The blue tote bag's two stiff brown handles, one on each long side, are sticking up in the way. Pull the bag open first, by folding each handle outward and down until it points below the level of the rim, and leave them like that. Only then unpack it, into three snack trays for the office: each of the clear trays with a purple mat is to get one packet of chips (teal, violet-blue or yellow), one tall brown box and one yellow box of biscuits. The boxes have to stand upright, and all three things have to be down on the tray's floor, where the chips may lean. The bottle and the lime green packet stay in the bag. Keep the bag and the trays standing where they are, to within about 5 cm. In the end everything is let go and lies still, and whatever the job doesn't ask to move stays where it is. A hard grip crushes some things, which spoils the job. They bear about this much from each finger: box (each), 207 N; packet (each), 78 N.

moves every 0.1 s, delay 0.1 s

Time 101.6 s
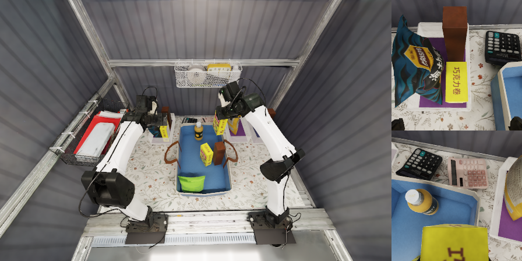C550 R531621380482578560597504524035 L442631381501569572600501497088

R535490495497502500500 L503493496
R542489495498501499500 L501494497
R533487494 L500497498
R533486496501501500500
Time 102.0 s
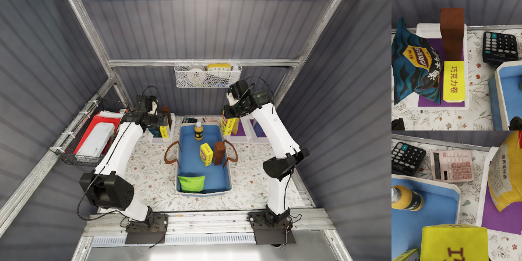C550 R543622383486581556598504519035 L443629380502568573600501497088

R533488498501500499500
R538491501500501499500 L499502500
R529492499
R530490502503501500500
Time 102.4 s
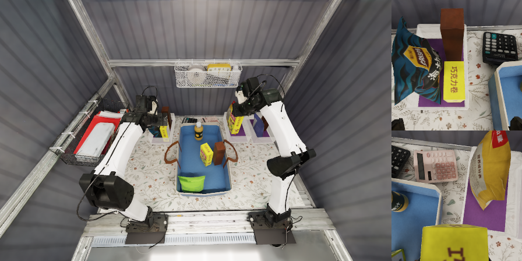C550 R555621385489582556599502516035 L443629380502568573600501497088

R529488506505501500500
R534486510508501501500
R528484509508501501500
R529488508511501502500
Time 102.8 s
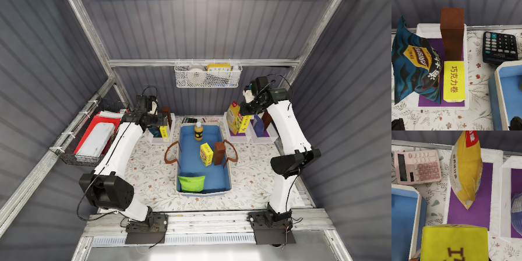C550 R568623388493582557599501511035 L443629380502568573600501497088

R528491507515501502500
R531494507517501502500
R529493513521501502500
R522491519523501503500
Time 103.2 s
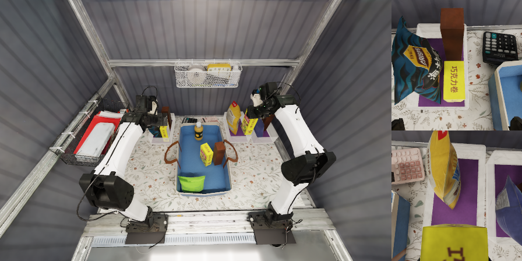C550 R577628388495580559600500508035 L443629380502568573600501497088

R512493518522499503500
R507490517520499503500
R503487514518499502500
R502484511516499502500
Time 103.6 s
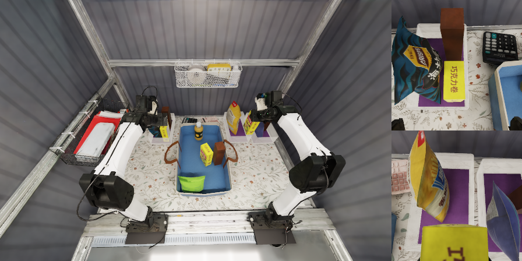C550 R583635391495574568600501506035 L443629380502568573600501497088

R500484508514499502500
R500485505512499502500
R500486504510499501500
R501487503509499501500
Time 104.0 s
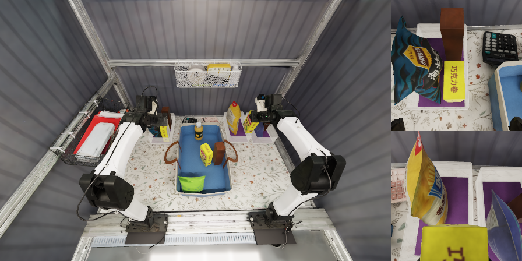C550 R584637393494569572600501506035 L443629380502568573600501497088

R501488502509499501500
R501488501508500502500
R500486500508500502500
R499482500508499501500
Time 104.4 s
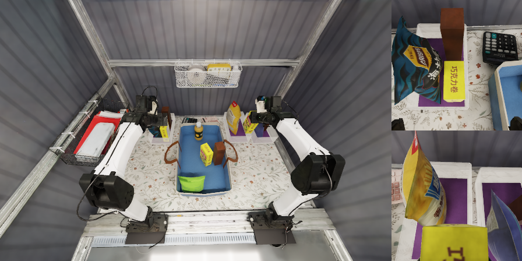C550 R585639394494568573600501506035 L443629380502568573600501497088

R498482499507499501500
R498482498506499501500
R499482498506499501500
R499484498506500501500
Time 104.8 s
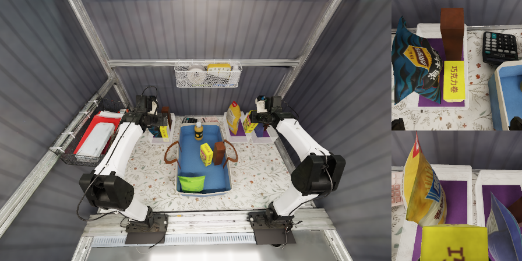C550 R584637394494566575600501507035 L443629380502568573600501497088

R499490499504500501500
R500498500
R500503501
R500505501
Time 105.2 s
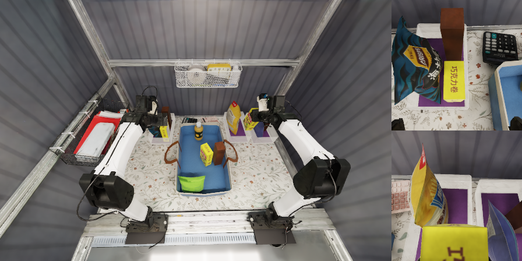C550 R584633394493562578600502507035 L443629380502568573600501497088

R500505501
R500505501
R500505501
R500505501
R500504501
R500504501
R500504501
R498507501
R497510502498500500500
R496522505495500500500
R496531509493500500500
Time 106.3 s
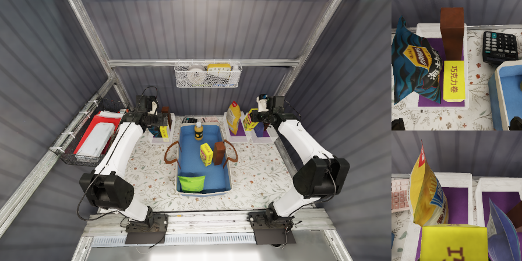C550 R584635394493563577600502507035 L443630380502568573600501497088

R497540511491500500500
R498543511491500500500
R498526508495500499500
R500521507496500499500
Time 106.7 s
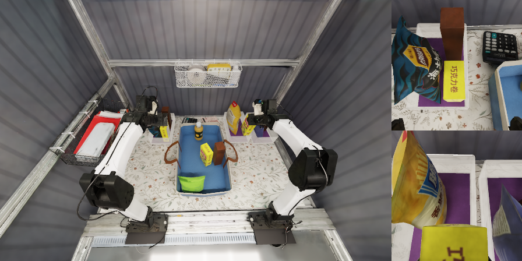C550 R584650397493572569600503506035 L443630380502568573600501497088

R502518506497500499500
R503520506496501499500
R502516505497500499500
R501513504497500499500
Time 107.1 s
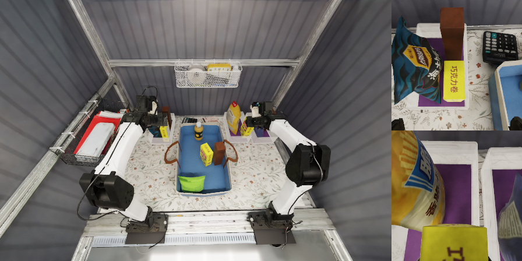C550 R584655398493574567600503506035 L443630380502568573600501497088

R501509504
R501509504498500499500
R501509504
R501508504
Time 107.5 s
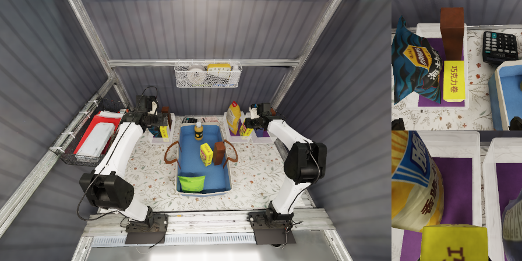C550 R584659398493576564600504506035 L443630380502568573600501497088

R501506504499500499500
R501506504
R501508504498500499500
R501505504
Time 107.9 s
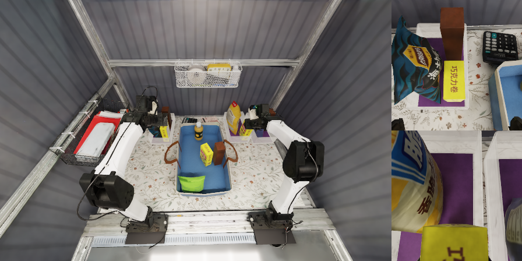C550 R584662399493577563600504506035 L443630380502568573600501497088

R501502503
R501497503
R501495503
R501495503
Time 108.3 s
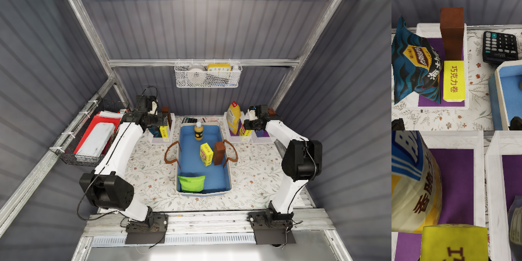C550 R584665399493578562600504506035 L443630380502568573600501497088

R501495503
R501495503
R501497502
hold
R501502498
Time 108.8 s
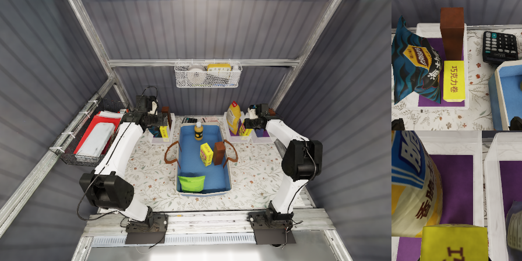C550 R584663400493577563600504506035 L443630380502568573600501497088

R500503498
R500502498
hold
hold
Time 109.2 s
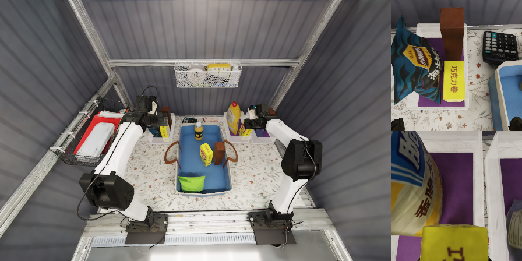C550 R584663400493578562600504506035 L443630380502568573600501497088

hold
R500500500500500500526
R500500500500500500526
R500500500500500500516
hold
